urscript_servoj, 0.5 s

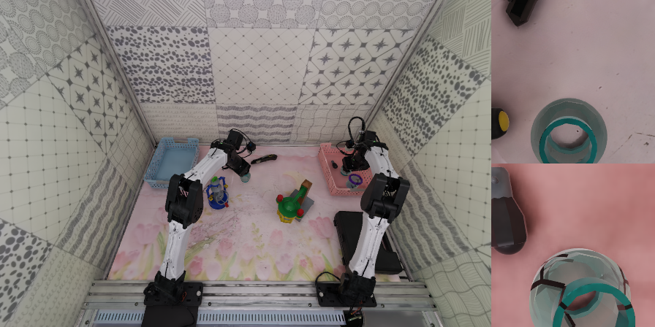R joints -16 137 124 -57 0 -21, 527 -460 74, 32 -10 -94, 5 -99 12, 49. L joints -23 130 116 -50 9 21, 492 69 107, 33 -33 -88, -71 -70 0, 53. Camera -112 59 886, 63 0 -77, 1 -100 1
servoj([-0.2829, 2.3909, 2.1648, -0.9879, 0.0029, -0.3666]) # right
rq_move(124) # right
servoj([-0.4087, 2.2644, 2.0235, -0.8723, 0.1560, 0.3604]) # left
rq_move(113) # left

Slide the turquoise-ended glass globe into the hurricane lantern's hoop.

servoj([-0.2722, 2.3152, 2.1786, -1.0794, 0.0034, -0.3610]) # right
rq_move(122) # right
servoj([-0.4168, 2.3514, 2.0262, -0.7765, 0.1458, 0.3466]) # left
rq_move(111) # left
